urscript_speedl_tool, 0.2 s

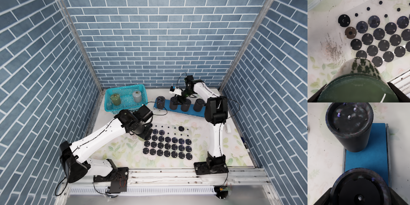R 165 766 641, -59 80 10, 20 2 98, 69. L -69 682 331, 16 95 26, 85 0 -52, 78. Camera 883, -1 78 63, 100 1 0

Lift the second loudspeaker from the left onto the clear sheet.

speedl(in_tool([0.065, -0.030, -0.091, 0.00, -0.01, 0.02]), a=5) # right
rq_move(93) # right
speedl(in_tool([0.000, 0.000, 0.000, 0.00, 0.00, 0.00]), a=5) # left
rq_move(67) # left
